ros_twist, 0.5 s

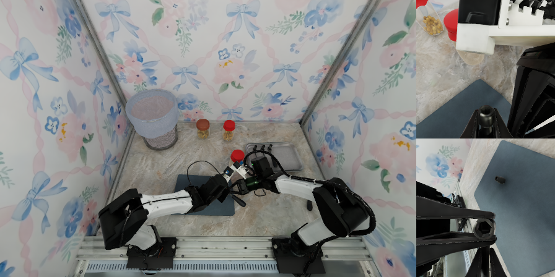R 214 -29 105, -12 88 -45, 44 -36 -82, 10. L 243 -7 118, 61 -49 -62, -66 -74 -7, 15. Camera -117 74 901, 63 0 -78, 0 -100 1

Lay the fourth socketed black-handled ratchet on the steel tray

right_twist: {linear: {x: 0.000, y: 0.000, z: -0.001}, angular: {x: 0.00, y: 0.00, z: 0.00}}
right_gripper: {position: 0.000}
left_twist: {linear: {x: 0.000, y: 0.001, z: -0.003}, angular: {x: -0.10, y: 0.12, z: -0.11}}
left_gripper: {position: 0.000}
